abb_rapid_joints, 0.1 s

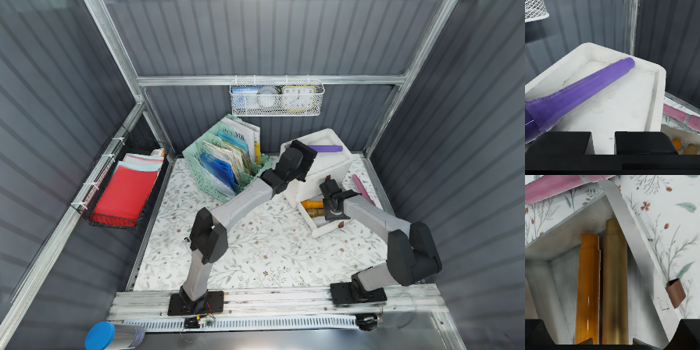R joints 16 86 54 -42 25 107, 317 -249 73, 35 -34 -87, -93 1 -38, 43. L joints -48 119 111 -12 0 1, 414 -147 254, 64 -69 -34, -74 -68 -1, 0. Camera -107 54 899, 62 -3 -79, -6 -100 -1
T_ROB_R: MoveAbsJ [15.9,85.9,54.0,-42.4,24.9,106.7], vmax, fine, tool0;
T_ROB_R: g_MoveTo 43.3;
T_ROB_L: MoveAbsJ [-47.6,119.0,111.1,-12.3,-0.4,0.7], vmax, fine, tool0;
T_ROB_L: g_MoveTo 0.0;

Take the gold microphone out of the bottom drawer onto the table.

T_ROB_R: MoveAbsJ [16.0,86.4,54.4,-42.5,24.3,106.5], vmax, fine, tool0;
T_ROB_R: g_MoveTo 44.2;
T_ROB_L: MoveAbsJ [-47.5,119.9,109.0,-13.3,-0.5,0.1], vmax, fine, tool0;
